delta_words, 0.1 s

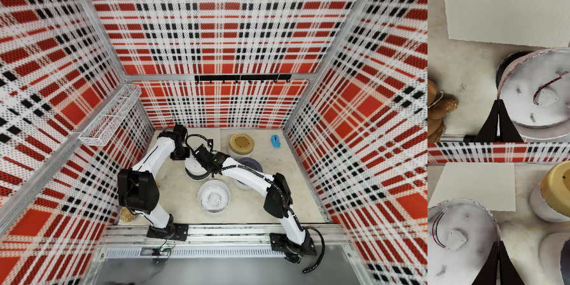R -22 645 414, -3 73 68, 100 1 3, 4. L -184 649 415, 1 98 19, 100 -2 5, 3. Camera 796, 0 77 64, 100 1 0

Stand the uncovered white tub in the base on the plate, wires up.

R left 3 down 2 ccw 1 close 4 L left 1 near 1 cw 1 tipleft 1 close 3
